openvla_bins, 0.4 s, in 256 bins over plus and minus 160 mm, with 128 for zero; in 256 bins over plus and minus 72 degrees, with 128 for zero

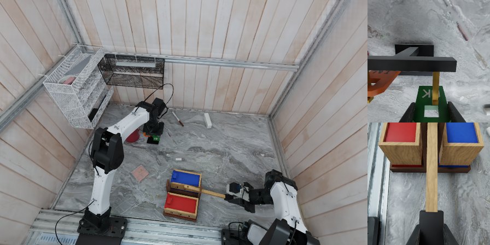R 201 322 736, -72 32 62, 20 -76 62, 23. L -154 67 955, -1 51 86, 100 9 -4, 35. Camera 880, 2 -64 -77

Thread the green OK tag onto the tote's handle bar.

128 128 128 128 128 128 34 128 128 127 128 128 128 66
